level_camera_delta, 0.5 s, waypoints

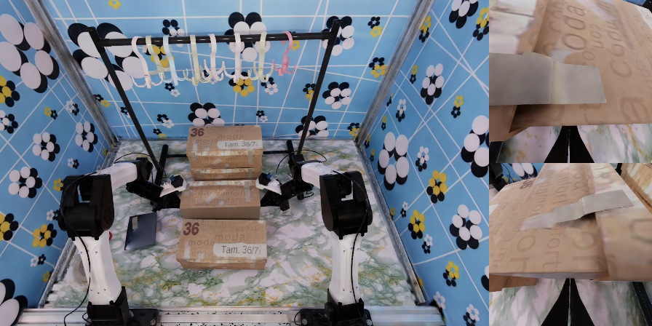R 59 818 484, -80 59 -13, -2 18 98, 0. L -236 819 478, 76 65 -9, 4 -18 -98, 0. Camera 879, -1 77 64, 100 1 0

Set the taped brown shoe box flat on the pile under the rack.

R468430497511493516500 L534430499511504483500
